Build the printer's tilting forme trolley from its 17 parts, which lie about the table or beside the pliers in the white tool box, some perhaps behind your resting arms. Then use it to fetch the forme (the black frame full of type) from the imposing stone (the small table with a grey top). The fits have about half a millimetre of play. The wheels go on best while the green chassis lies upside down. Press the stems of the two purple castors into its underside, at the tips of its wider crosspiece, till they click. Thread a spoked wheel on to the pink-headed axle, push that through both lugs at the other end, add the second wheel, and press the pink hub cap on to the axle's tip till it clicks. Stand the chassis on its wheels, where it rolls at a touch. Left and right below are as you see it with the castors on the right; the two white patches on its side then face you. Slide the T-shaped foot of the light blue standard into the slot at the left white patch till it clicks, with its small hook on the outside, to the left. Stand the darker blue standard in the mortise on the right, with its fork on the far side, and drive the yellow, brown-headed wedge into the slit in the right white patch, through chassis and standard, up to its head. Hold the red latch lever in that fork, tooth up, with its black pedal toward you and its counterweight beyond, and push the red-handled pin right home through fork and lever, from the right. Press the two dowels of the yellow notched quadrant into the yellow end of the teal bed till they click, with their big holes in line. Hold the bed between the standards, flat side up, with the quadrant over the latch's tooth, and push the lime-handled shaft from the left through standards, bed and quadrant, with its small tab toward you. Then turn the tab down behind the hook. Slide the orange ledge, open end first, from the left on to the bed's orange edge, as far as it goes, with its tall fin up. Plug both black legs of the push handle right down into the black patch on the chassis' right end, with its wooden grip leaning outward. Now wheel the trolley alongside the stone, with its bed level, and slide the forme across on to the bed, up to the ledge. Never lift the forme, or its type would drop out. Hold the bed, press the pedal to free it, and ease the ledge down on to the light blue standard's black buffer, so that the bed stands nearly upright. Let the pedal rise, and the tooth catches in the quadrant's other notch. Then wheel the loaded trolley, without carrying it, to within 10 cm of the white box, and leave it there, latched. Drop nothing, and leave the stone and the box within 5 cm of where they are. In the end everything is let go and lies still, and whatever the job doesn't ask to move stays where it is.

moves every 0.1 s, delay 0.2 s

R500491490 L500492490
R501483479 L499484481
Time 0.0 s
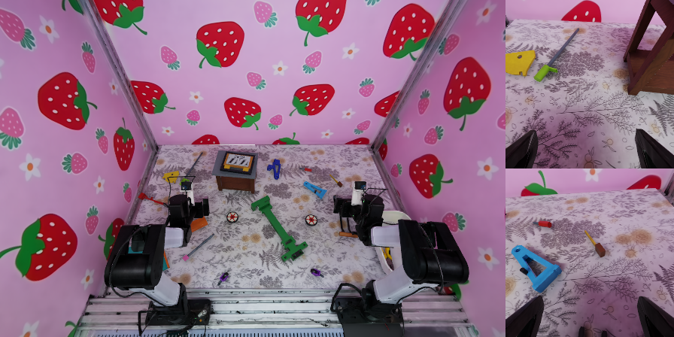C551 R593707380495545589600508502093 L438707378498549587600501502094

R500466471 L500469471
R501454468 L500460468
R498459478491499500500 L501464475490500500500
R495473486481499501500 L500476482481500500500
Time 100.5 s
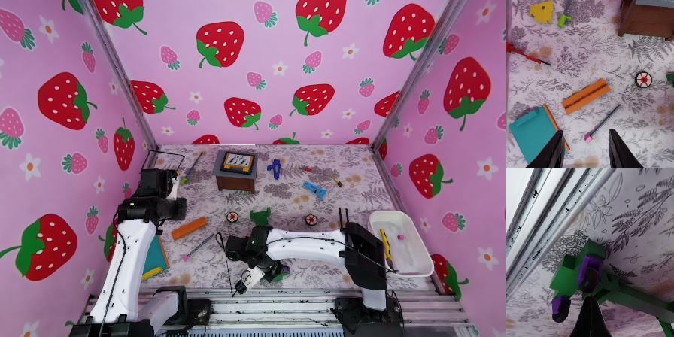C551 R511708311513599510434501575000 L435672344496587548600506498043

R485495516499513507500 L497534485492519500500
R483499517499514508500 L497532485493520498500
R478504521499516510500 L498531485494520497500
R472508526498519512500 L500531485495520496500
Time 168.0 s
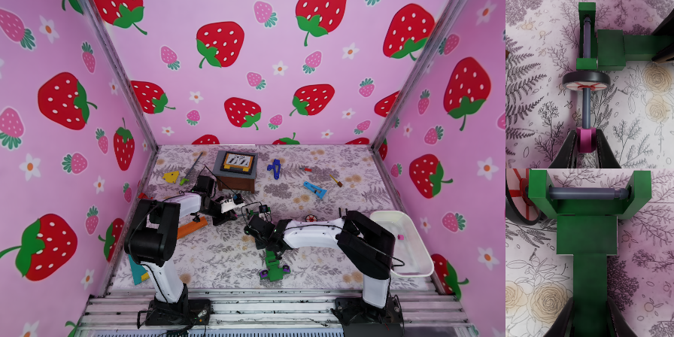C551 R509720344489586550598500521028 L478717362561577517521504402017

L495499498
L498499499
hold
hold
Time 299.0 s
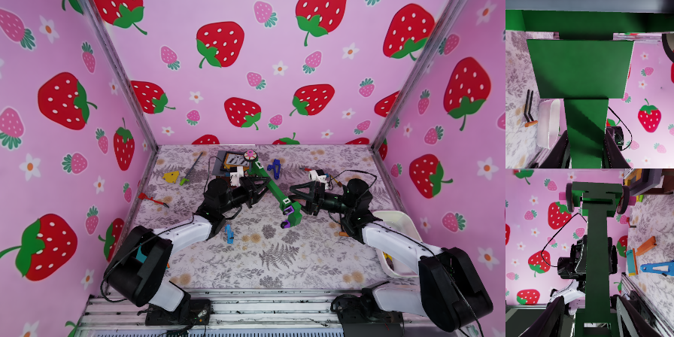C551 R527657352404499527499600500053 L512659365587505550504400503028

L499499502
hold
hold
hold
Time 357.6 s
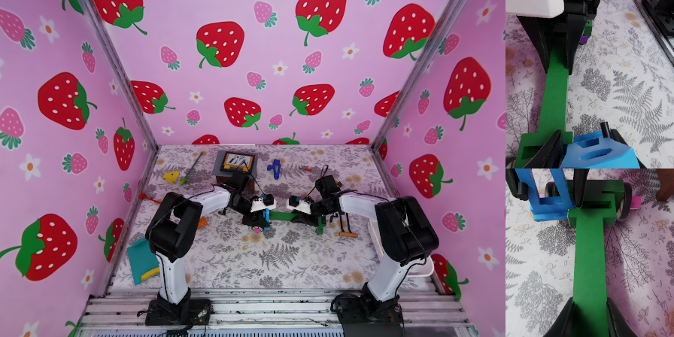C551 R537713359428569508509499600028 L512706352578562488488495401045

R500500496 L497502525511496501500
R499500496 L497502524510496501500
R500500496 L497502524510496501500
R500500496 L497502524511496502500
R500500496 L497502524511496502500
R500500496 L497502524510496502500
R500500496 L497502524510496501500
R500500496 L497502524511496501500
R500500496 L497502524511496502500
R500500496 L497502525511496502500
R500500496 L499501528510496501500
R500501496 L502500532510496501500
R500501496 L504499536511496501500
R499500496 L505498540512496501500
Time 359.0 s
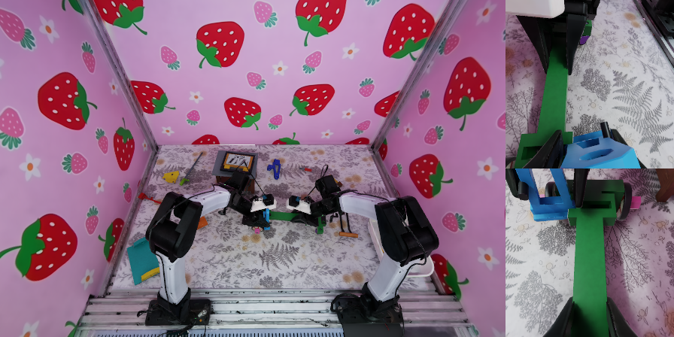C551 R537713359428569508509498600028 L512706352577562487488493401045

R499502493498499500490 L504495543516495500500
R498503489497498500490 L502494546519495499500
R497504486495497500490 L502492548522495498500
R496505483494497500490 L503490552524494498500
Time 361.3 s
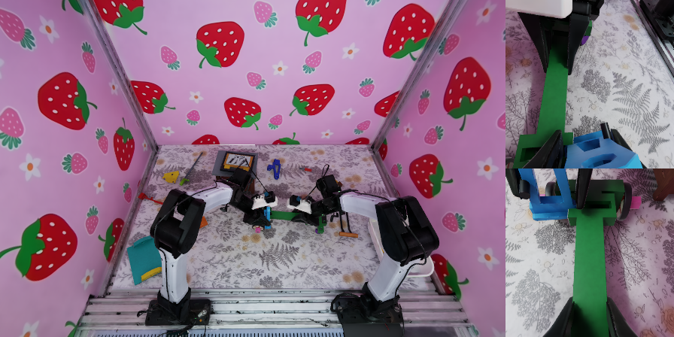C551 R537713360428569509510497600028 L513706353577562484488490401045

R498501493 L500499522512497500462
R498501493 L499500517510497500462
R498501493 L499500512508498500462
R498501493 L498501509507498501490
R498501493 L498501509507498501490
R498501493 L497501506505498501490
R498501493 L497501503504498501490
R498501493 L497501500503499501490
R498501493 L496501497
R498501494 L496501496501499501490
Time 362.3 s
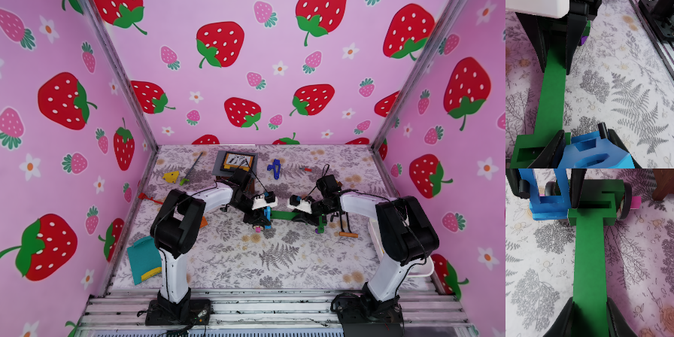C551 R538712360428569509510497600028 L513706352577562483487489401040

R498501495 L496501497
R499501497 L497501499
R499501498 L497501501
L497501501503499501490
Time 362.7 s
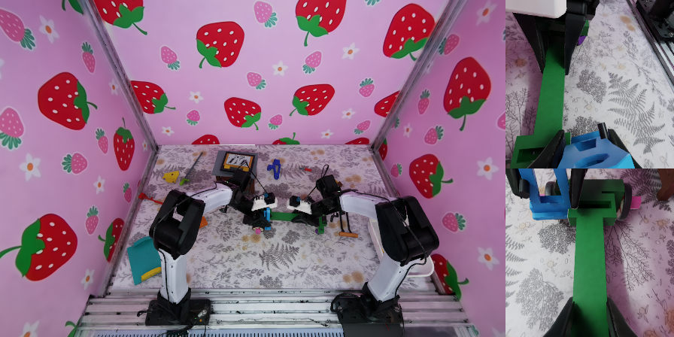C551 R537713359428570507508499600028 L513706351577561482487488402040

L497501501503499501490
L497501501503499501490
L498501502503499501490
L498501503503499501490
L499501504
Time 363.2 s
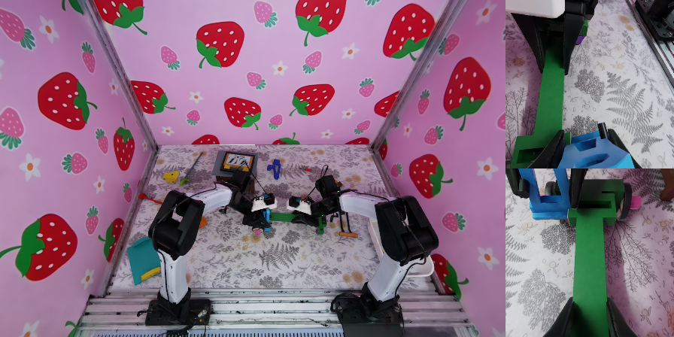C551 R537713358428569506507499600028 L512706350577561482487488402040

L499501504
L499501504
L499500504
L500500504
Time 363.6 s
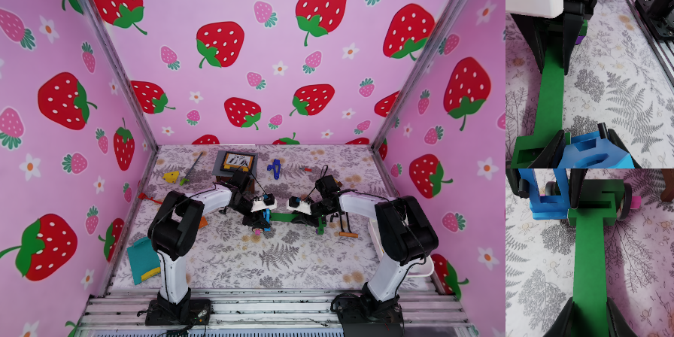C551 R537713358428569506507499600028 L512706350577561483487489402040

L500500504
L500500504
L500500504
L499501502504503501490
L498501501507506501490
L498502499510509501490
L498502499511511501490
L497502498511512502490
L497502497511512502490
L498501497507509501490
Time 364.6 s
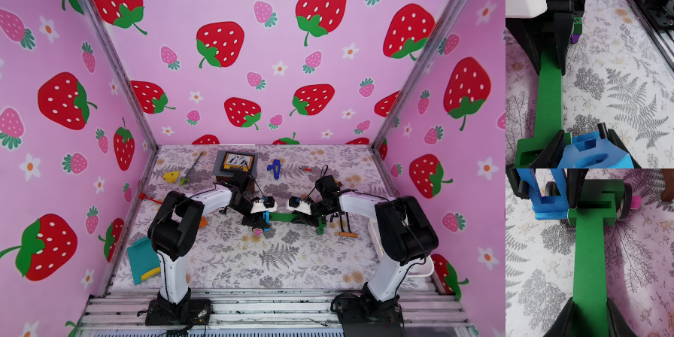C551 R537713358428569506507499600028 L512706350575563483479499402040

L498500496502506501490
L498500496500504501490
L499500497499503501490
L499500497499503501490
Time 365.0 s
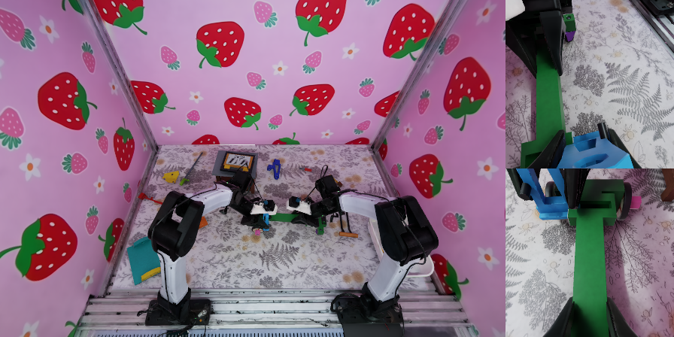C551 R537713358428569506507499600028 L512707350574565483473506404040

L499500497
L499500497
hold
R502500502
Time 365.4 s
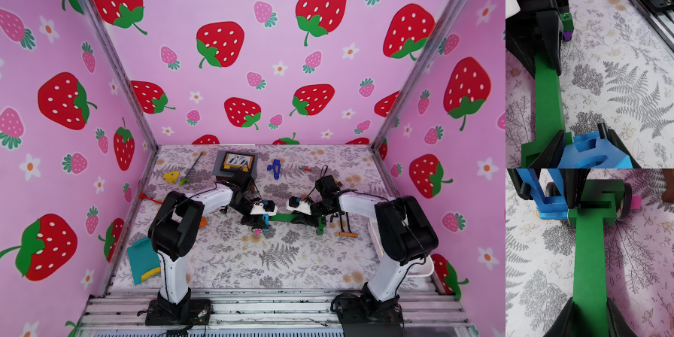C551 R537713358428569505507500600028 L511707350573566482472506404040

R502500502
R502500502
R501500502
R501500502
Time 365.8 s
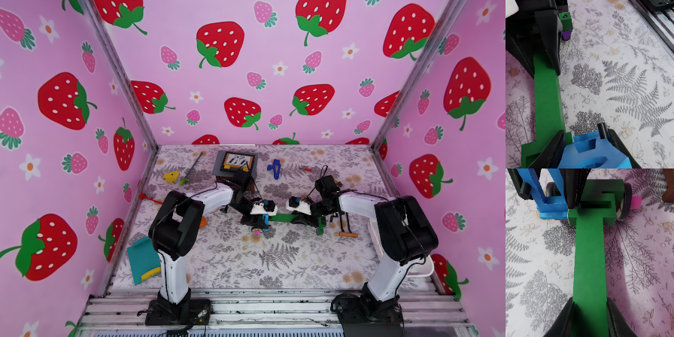C551 R537713358428569505507500600028 L511707350573566482471506405040

R501500502
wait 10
L500500503
L499500506
L499500509
L499499510
L499499512
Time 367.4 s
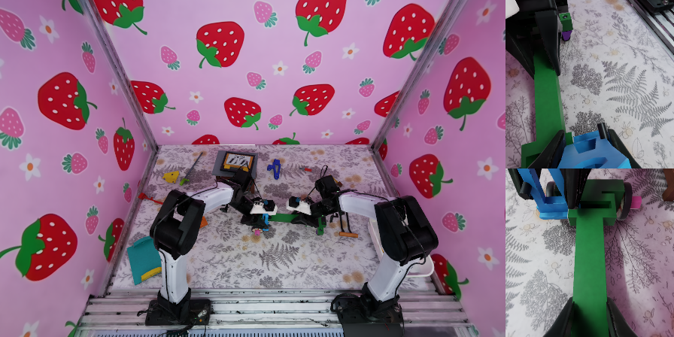C551 R537713358428569505507500600028 L511707350573565480470505405039

L499499514501498500490
L499499513
L499499511502498500490
L499500508502498501490
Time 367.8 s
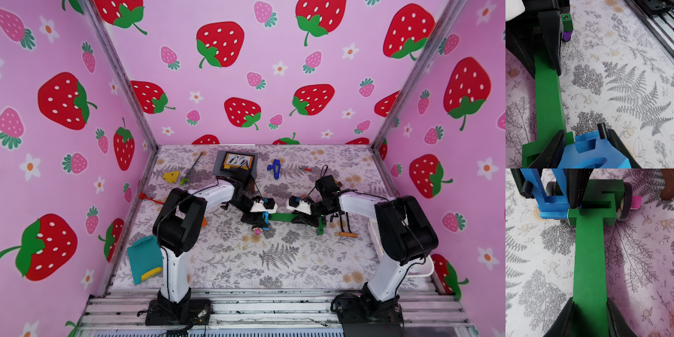C551 R537713358428569506508500600028 L511707351573565478469503405039

L499500508502498501490
L499500508502498501490
L499500508502498501490
L499500507502498501490
L499500507502498501490
L499499506
L500499506
L499499505
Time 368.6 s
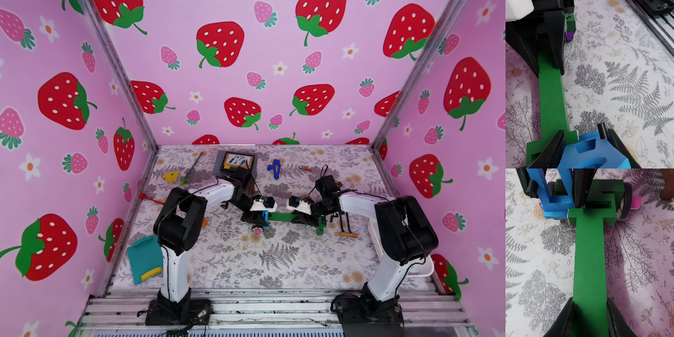C551 R537713358428569506508500600028 L511707352573564479470503405039

L499499505
L499499505
L499499504
L499499503
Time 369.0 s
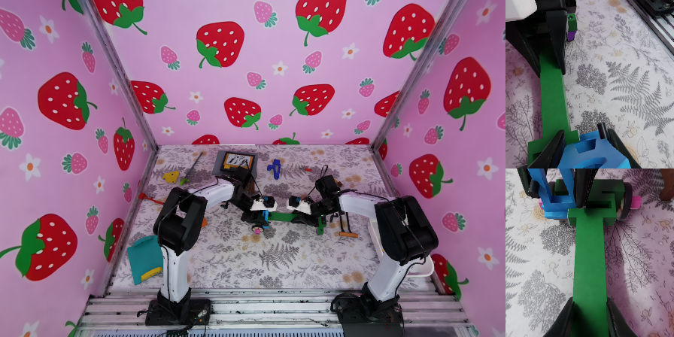C551 R537713358428569506508500600028 L512706352573565479471503404039

R500500497 L499500502
R500500497
R500500497
R500500497 L500500500501496500514
R500500497 L500501499501492499508
R500500497 L499502498501487499507
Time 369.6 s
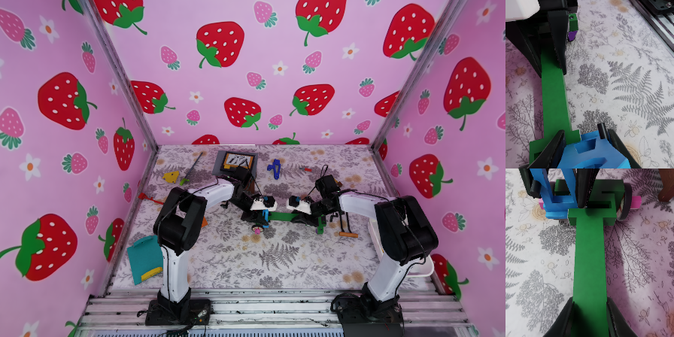C551 R537713359428569507508499600028 L512706353574565480471503404040

L502497485496486497500
L507495480495488496500
L509495479494489495500
L510495479494494495500
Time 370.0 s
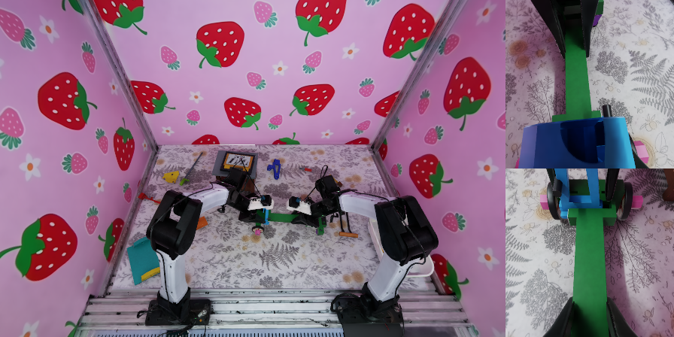C551 R537713357428569505507500600028 L508709358574568497487510401047

L510495479494499496500
L511495479494502497500
L511495476494504497500
L511495474493505496500
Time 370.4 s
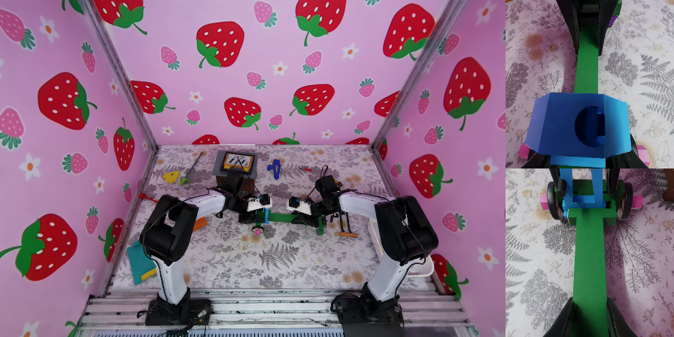C551 R537713357428569505507500600028 L507709359574567506499510401047

L511495474494506496500
L509495476494506497500
L507496480494505497500
L504497485495504497500
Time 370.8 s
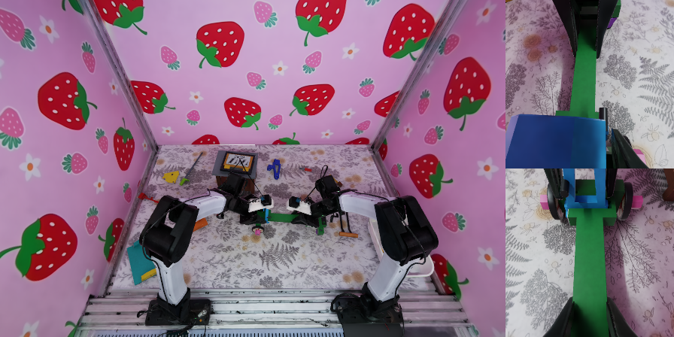C551 R537713357428569505507500600028 L509709357574567505499509400047

L503499487495503498500
L500500493497501499500
L499500498
hold
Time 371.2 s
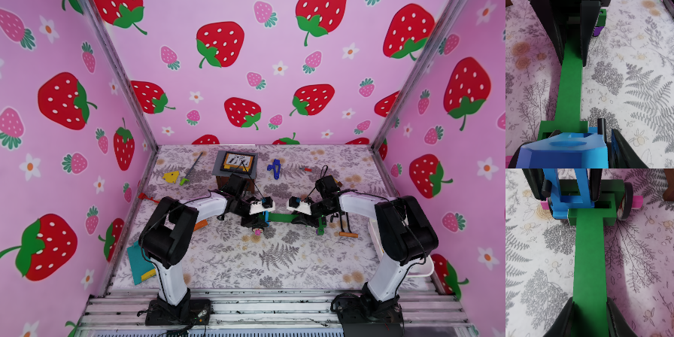C551 R537713357428569505507500600028 L510707353576565500495506400047

L499501501
L499501502
L499501502
L499500502
L499500502
L499500502
L499501502
hold
L499501503500500500460
L499500504501500500460
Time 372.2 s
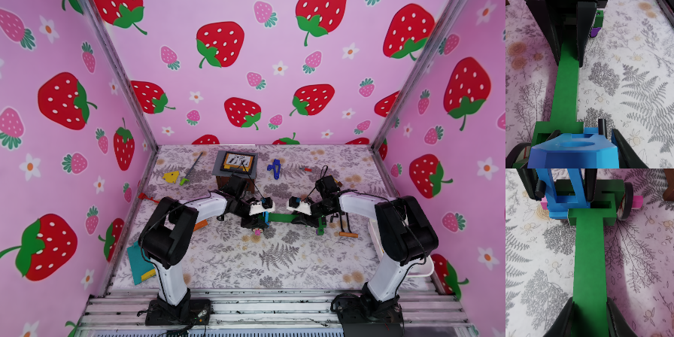C551 R537713357428569505507500600028 L510707352577564499495504400047

L499500504501500500462
L500500503500500500462
L500500507500500500462
L500500511
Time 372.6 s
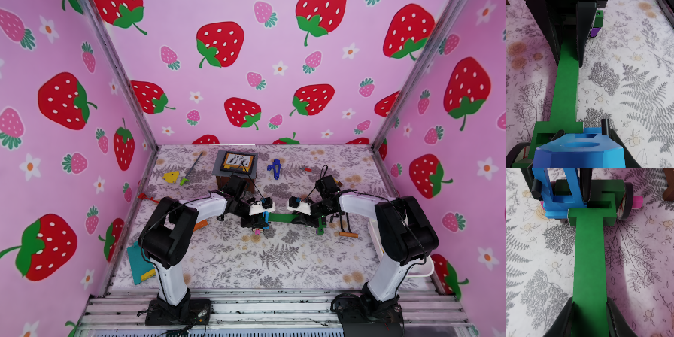C551 R537713357428569505507500600028 L510707352577564499495504400040

L501500516
L501500520
L502500522
L502500522
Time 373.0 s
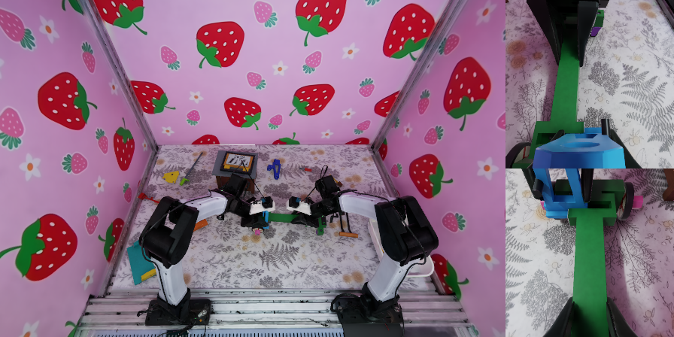C551 R537713357428569505507500600028 L510707354576565498495503400040

L502498523505500499490
L503497524506499498490
L502496525508499498490
L502496524507498498490
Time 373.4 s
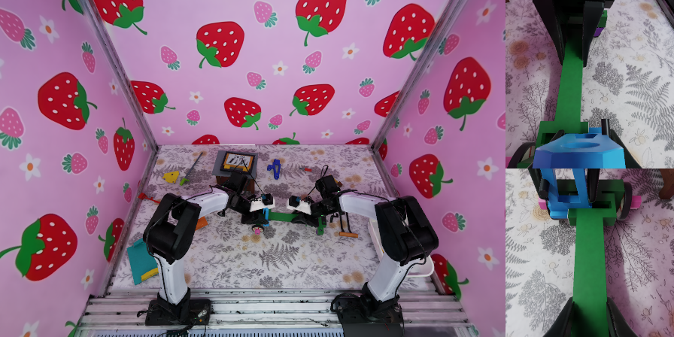C551 R537713358428569506509500600028 L510707355576565496494502400040

L502496524507498498490
L503497521506498499490
L503499518505499499490
L503499517504499499490
L503500515503499499490
L502500515503499499490
L502500516504499499490
L503500516504499499490
L502500516504499499490
L502500516504499499490
L503500516503499499490
L502500515504499499490
L502500515504498499490
L502500515504498499490
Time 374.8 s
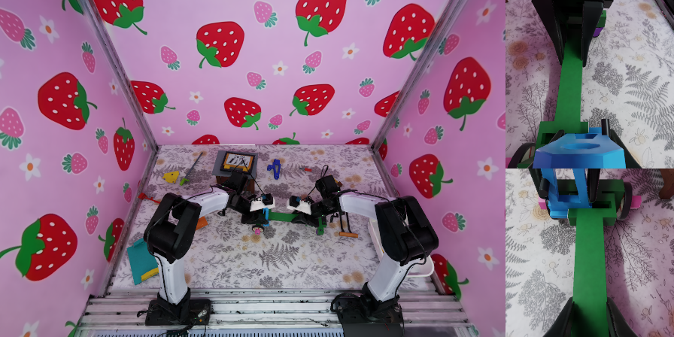C551 R537713358428569506509500600028 L511707355576565495493501400040

L502500515504498499490
L502500515506497499490
L502500515508497499490
L502500515509496499490
L502500515510496499490
L502500515509496499490
L502500515508496500490
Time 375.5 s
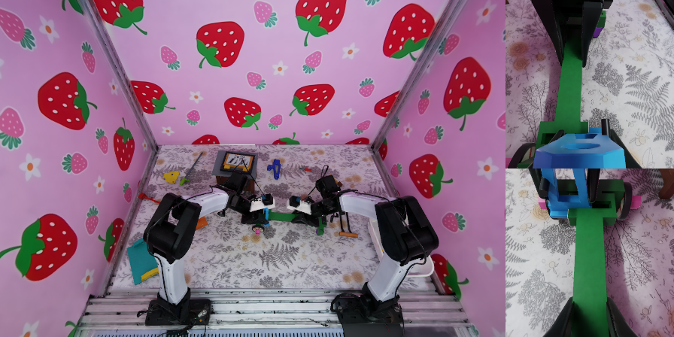C551 R537713358428569506509500600028 L511707355577564496493503400040

L501500515507497500490
L500500516506498501490
L500499519506498500490
L501497521506498500490
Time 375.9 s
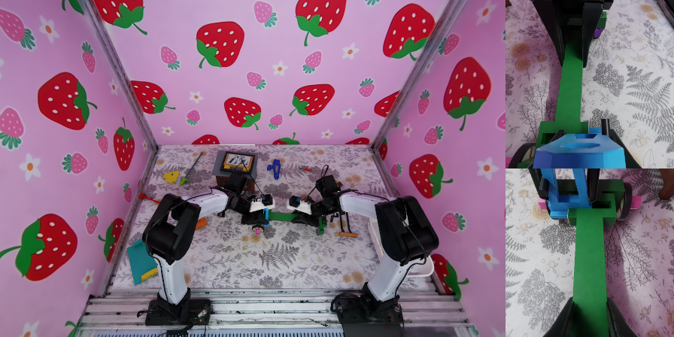C551 R537713358428569507509500600028 L511707355577564497494503400040

L501496524508498500490
L502494527509498499490
L502494526510497499490
L502495526510497499490
L502496523509497499490
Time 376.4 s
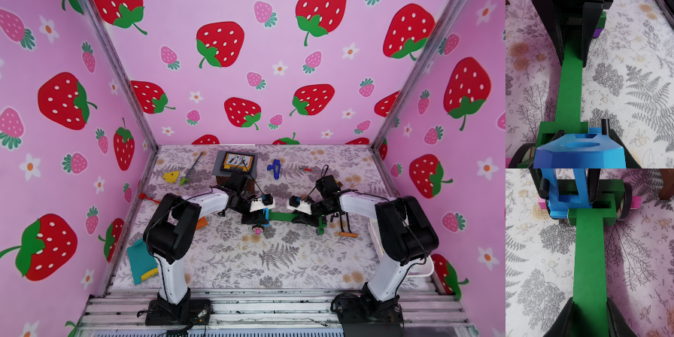C551 R537713358428569507509499600028 L511707355577564496493502400040

L502497521507498499490
L502498519507498500490
L502499517506498500490
L501500515505498500490
L501500515505498500490
L501500515505498500490
L501500515505498500490
L501500515505498500490
L501500515505498500490
L501500515505498500490
L501500515505498500490
L501500515505498500490
L501500512505498500514
L501500509505498500506
L500500513505498500505
R501500503499503500490 L499501512503498501500
